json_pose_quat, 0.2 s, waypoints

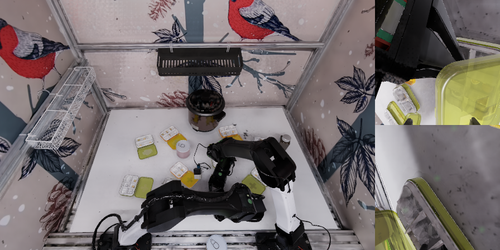R 178 -46 25, -64 33 -69, 62 -30 -72, 10. L 143 -32 80, 51 32 -80, -70 -39 -60, 45. Camera -133 59 872, 65 0 -76, 0 -100 -1
{"right": {"position": [0.178, -0.046, 0.025], "rotation": [0.339, -0.781, -0.484, 0.201], "gripper": 0.010}, "left": {"position": [0.143, -0.032, 0.080], "rotation": [0.282, -0.821, 0.474, -0.146], "gripper": 0.045}}

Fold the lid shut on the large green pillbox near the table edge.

{"right": {"position": [0.177, -0.051, 0.024], "rotation": [0.319, -0.783, -0.492, 0.206]}, "left": {"position": [0.154, -0.031, 0.081], "rotation": [0.274, -0.820, 0.479, -0.153]}}
